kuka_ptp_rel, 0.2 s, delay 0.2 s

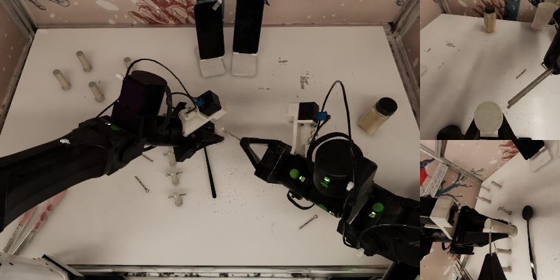R joints 46 66 26 22 -1 57, 252 -35 195, 64 70 -30, 22 -55 -81, 3. L joints -28 90 48 3 40 29, 299 22 142, 21 -84 -51, -97 -24 -1, 19. Camera 9 30 700, 44 1 -90, 1 -100 -1

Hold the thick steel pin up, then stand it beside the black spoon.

R: PTP_REL {A1 -0.04, A2 0.31, A3 0.13, A4 0.10, A5 -0.03, A6 -0.01}
R: GRIP(0.0)
L: GRIP(0.0)
